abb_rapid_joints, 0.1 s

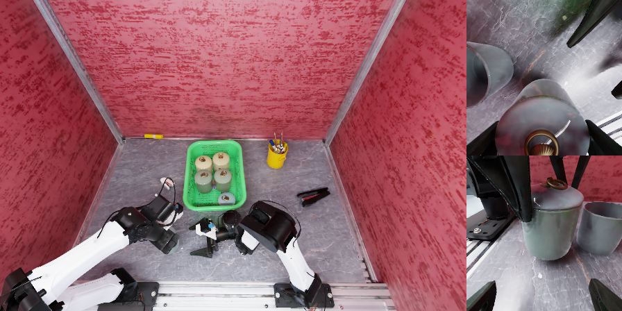R joints 49 126 37 75 -49 -9, 173 96 54, -17 97 -17, 98 17 -2, 88. L joints -36 64 47 -61 -2 -1, 168 190 113, 18 -8 -98, -57 -82 -3, 81. Camera -96 -51 923, 62 0 -78, 1 -100 1
T_ROB_R: MoveAbsJ [49.5,126.1,37.3,75.0,-49.2,-8.7], vmax, fine, tool0;
T_ROB_R: g_MoveTo 87.8;
T_ROB_L: MoveAbsJ [-36.0,64.0,46.7,-61.3,-2.0,-0.9], vmax, fine, tool0;
T_ROB_L: g_MoveTo 80.9;

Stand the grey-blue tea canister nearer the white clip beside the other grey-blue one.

T_ROB_R: g_MoveTo 88.6;
T_ROB_L: MoveAbsJ [-35.1,61.7,42.4,-53.7,0.7,2.7], vmax, fine, tool0;
T_ROB_L: g_MoveTo 40.2;
